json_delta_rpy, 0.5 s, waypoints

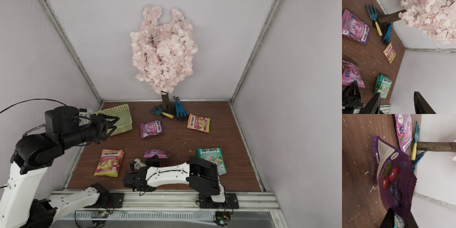R 185 29 129, 88 -11 -47, 47 -6 88, 14. L 209 169 418, 71 -48 -51, 31 -44 85, 43. Camera -125 -71 871, 65 2 -76, 1 -100 -2

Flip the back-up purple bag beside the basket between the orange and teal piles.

{"right": {"position": {"x": -6.3, "y": 0.4, "z": -27.8}, "rotation": {"roll": -0.6, "pitch": 0.0, "yaw": 0.8}, "grip": 0.11}, "left": {"position": {"x": 1.6, "y": -1.1, "z": -1.3}, "rotation": {"roll": 0.1, "pitch": 0.4, "yaw": 0.0}, "grip": 0.48}}
